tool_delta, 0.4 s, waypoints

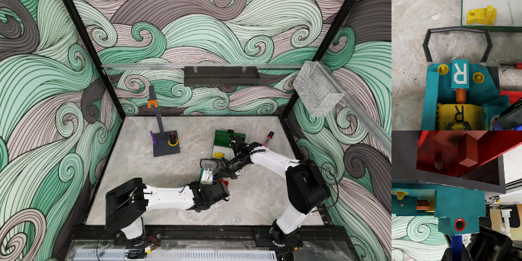R 90 762 350, -76 59 -27, 33 0 -94, 9. L 49 789 342, 12 66 74, 99 1 -17, 10. Camera 879, 0 77 64, 100 0 0

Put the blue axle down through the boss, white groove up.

R509499506500500500491 L501510501498499500490
